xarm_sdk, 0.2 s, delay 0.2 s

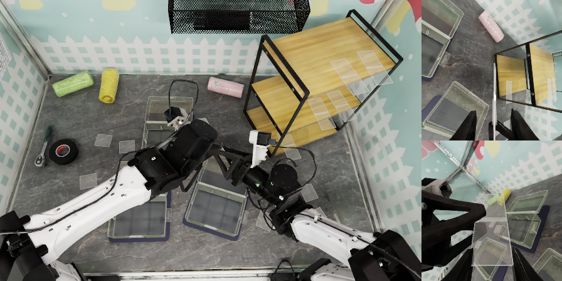R 317 -68 196, 67 74 -7, 50 -52 -69, 43. L 347 -30 221, 70 -37 -62, 22 -71 67, 40. Camera -5 -3 863, 47 -5 -88, -2 -100 4
right.set_servo_cartesian([316.6, -67.6, 196.1, -95.7, -45.9, -37.9])
right.set_gripper_position(395)
left.set_servo_cartesian([346.8, -30.3, 221.1, 132.7, -24.5, 41.4])
left.set_gripper_position(369)

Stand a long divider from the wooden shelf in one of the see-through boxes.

right.set_servo_cartesian([316.5, -67.6, 196.8, -95.8, -45.9, -37.8])
right.set_gripper_position(0)
left.set_servo_cartesian([348.7, -30.4, 222.0, 132.2, -25.0, 42.0])
left.set_gripper_position(368)
